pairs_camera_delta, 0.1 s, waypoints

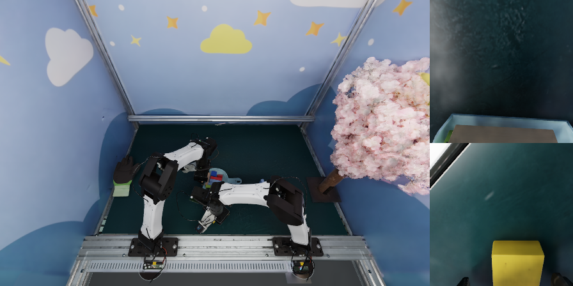R 6 343 819, 0 64 77, -74 -52 43, 54. L -62 176 920, -1 65 76, 13 -75 65, 74. Camera 869, 1 -64 -77

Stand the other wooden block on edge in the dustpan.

R: position x=-2 y=+0 z=+2 rotation rx=+0.7 ry=-0.3 rz=+0.2 grip=+1 | L: position x=+8 y=+10 z=+9 rotation rx=+0.7 ry=+1.2 rz=+0.8 grip=-10
